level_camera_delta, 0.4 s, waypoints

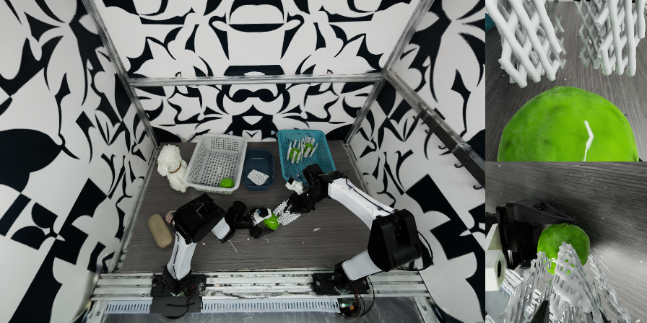R 188 785 373, -57 82 -8, 80 57 19, 31. L 116 882 362, 93 34 13, 14 0 -99, 66. Camera 907, 0 78 63, 100 0 0

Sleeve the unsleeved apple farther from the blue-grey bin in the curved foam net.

R502511506504493500502 L500500500500500500490
